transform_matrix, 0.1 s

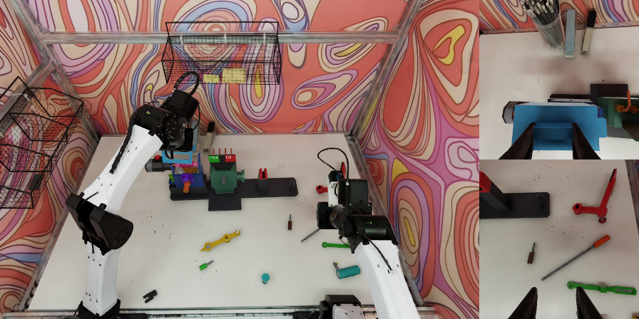R 256 -309 183, 61 0 -79, -1 -100 -1, 38. L 452 135 265, 55 15 -82, 3 -99 -15, 36. Camera -129 -56 880, 64 0 -77, -1 -100 0
right matrix: 0.793 -0.007 0.609 0.256 -0.012 -1.000 0.004 -0.309 0.609 -0.010 -0.793 0.183; gripper: 0.038
left matrix: 0.834 0.035 0.551 0.452 -0.057 -0.987 0.148 0.135 0.549 -0.154 -0.822 0.265; gripper: 0.036

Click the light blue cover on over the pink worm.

right matrix: 0.792 -0.008 0.610 0.256 -0.014 -1.000 0.004 -0.309 0.610 -0.012 -0.792 0.183
left matrix: 0.841 0.029 0.540 0.452 -0.063 -0.986 0.152 0.133 0.537 -0.162 -0.828 0.253; gripper: 0.023
